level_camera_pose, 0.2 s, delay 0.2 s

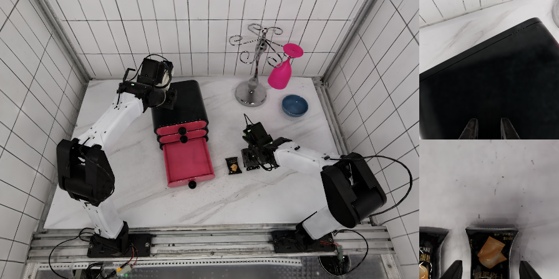R 172 847 416, -8 92 38, 98 0 20, 53. L -141 684 574, 18 78 60, 96 0 -29, 23. Camera 884, 1 86 50, 100 -1 0
R543712354492592538598500520053 L465671394518578560596500471023

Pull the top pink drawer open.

R522692348486572568598500520054 L465677392516582555596500471022
